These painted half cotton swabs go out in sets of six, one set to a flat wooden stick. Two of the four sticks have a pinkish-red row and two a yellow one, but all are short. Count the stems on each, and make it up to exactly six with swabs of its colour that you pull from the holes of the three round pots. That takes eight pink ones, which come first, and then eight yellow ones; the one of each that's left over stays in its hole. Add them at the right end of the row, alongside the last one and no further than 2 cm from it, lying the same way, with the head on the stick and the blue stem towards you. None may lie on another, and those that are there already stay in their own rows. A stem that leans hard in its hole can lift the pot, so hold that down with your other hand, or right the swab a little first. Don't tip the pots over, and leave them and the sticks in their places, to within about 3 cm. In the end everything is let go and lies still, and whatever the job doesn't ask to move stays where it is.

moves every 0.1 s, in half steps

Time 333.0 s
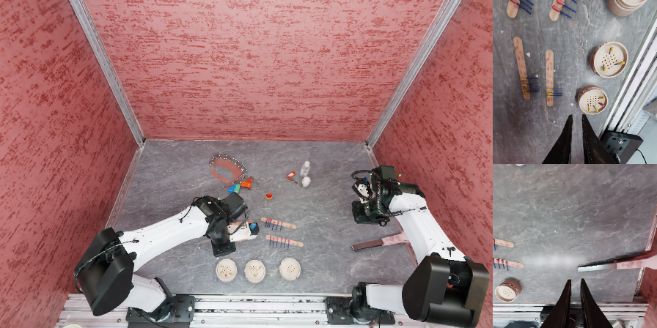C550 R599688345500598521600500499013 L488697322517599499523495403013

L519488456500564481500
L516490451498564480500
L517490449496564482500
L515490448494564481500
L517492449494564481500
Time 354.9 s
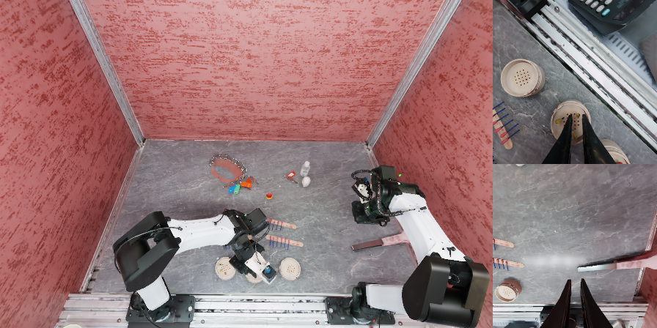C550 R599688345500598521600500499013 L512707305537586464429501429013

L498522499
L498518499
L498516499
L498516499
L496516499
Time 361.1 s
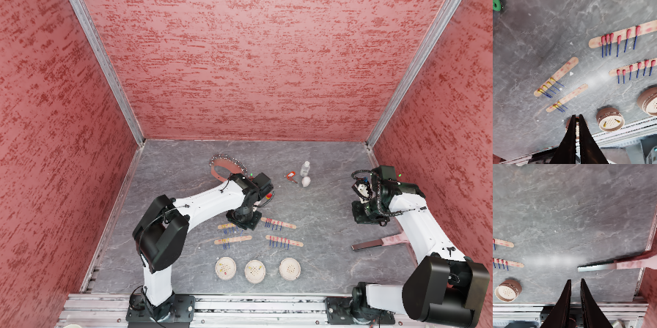C550 R599688345500598521600500499013 L501698343501600502590500456005

L475498538480444510496
L472500535478444510496
L474502534476444509496
L475504532475446506496
L475506530475446506496
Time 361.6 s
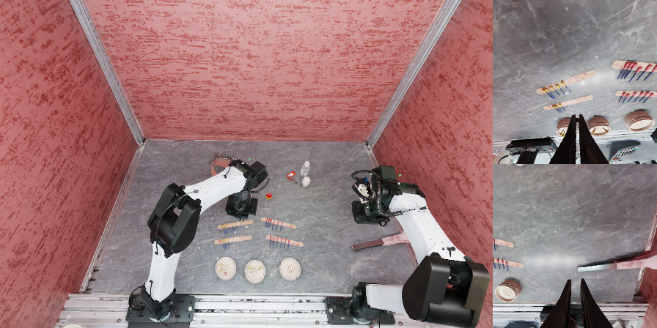C550 R599688345500598521600500499013 L498701351499599490599500487005

L477508526475446505496
L480514521474446502496
L483516520474446502496
L485528514477452501496
L489534509479458499496
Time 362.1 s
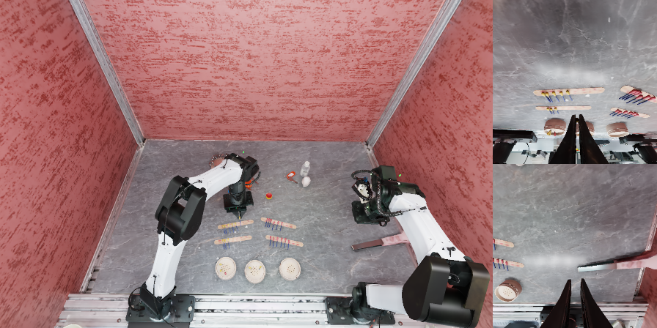C550 R599688345500598521600500499013 L496706356504597478598500518005

L492524504485472499496
L495528503489482501496
L494532500491490501496
L490536499492494504496
L487528500492494504496
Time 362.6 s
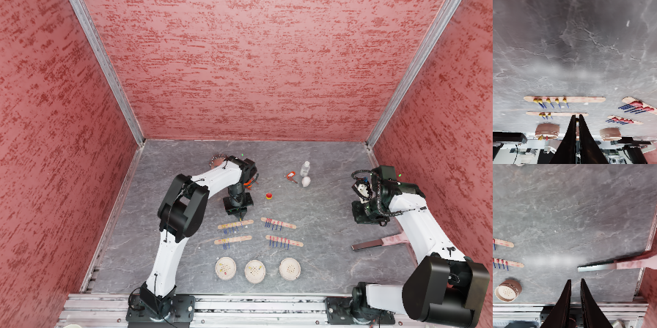C550 R599688345500598521600500499013 L497711356508596475597499525005

L489522501494496504496
L491520501495496503496
L489524501494496504496
L488524498494496504496
L488524498494498504496
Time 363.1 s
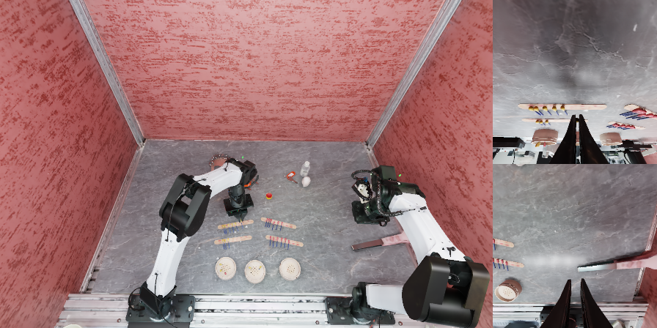C550 R599688345500598521600500499013 L497714356508597475597499526005

L489522496494498504496
L490518499494498504496
L488514498494498504496
L489510496494498504496
L489508496492498504496
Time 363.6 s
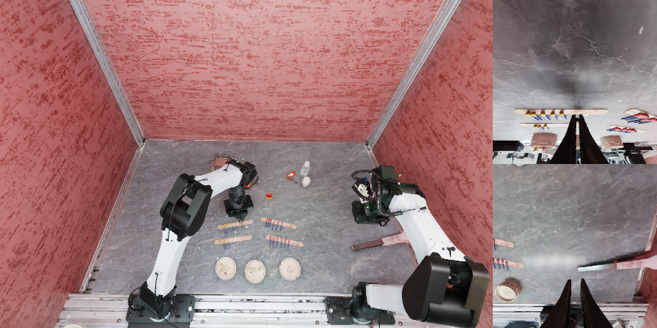C550 R599688345500598521600500499013 L497716357508597476597498526005

L487506496492498504496
L487506496492498504496
L489504496494498504496
L490500499
L492496499
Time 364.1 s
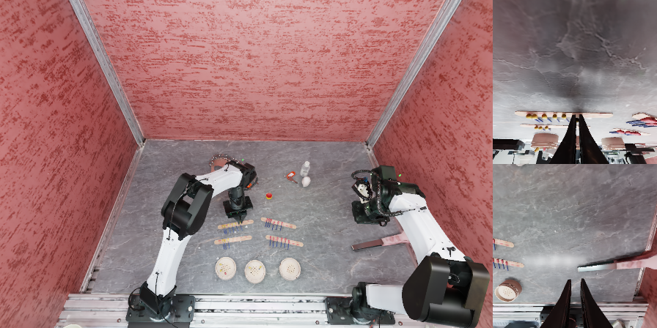C550 R599688345500598521600500499013 L496717356507596473596500526005

L496496501
L499496504
L501496503
L503496505
hold
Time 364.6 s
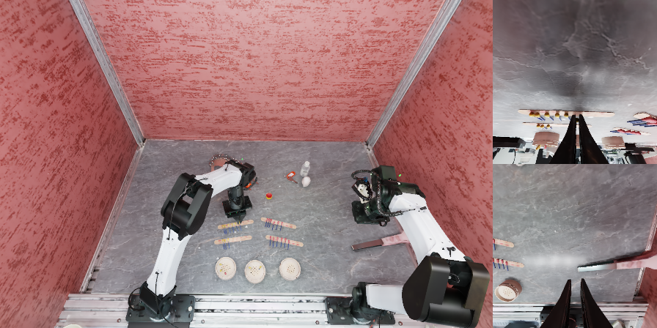C550 R599688345500598521600500499013 L496717356507596472596501527005

hold
hold
hold
hold
L500502500500500500514
L500502500500500500505
